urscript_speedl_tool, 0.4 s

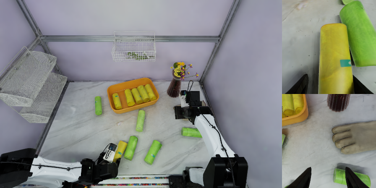R 233 715 452, -4 83 55, 100 0 9, 58. L -151 854 241, 28 72 64, 91 1 -41, 66. Camera 883, 0 77 63, 100 0 0

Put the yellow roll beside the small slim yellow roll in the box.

speedl(in_tool([0.000, 0.000, 0.000, 0.00, 0.00, 0.00]), a=5) # right
rq_move(98) # right
speedl(in_tool([-0.003, 0.001, 0.010, 0.00, 0.00, -0.01]), a=5) # left
rq_move(75) # left
